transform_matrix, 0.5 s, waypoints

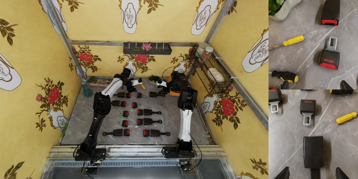R 499 -233 93, 8 70 -71, 100 -10 1, 65. L 515 -12 115, 23 -58 -78, -97 -12 -20, 72. Camera -137 26 899, 63 -3 -78, -3 -100 1
right matrix: 0.059 0.995 0.078 0.499 0.705 -0.097 0.703 -0.233 0.707 0.014 -0.707 0.093; gripper: 0.065
left matrix: -0.023 -0.972 0.233 0.515 -0.806 -0.120 -0.580 -0.012 0.592 -0.201 -0.781 0.115; gripper: 0.072

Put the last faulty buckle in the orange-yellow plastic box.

right matrix: 0.018 0.998 0.065 0.505 0.649 -0.062 0.758 -0.216 0.760 0.028 -0.649 0.087; gripper: 0.066
left matrix: -0.045 -0.984 0.175 0.502 -0.795 -0.070 -0.602 -0.041 0.605 -0.166 -0.779 0.092; gripper: 0.073
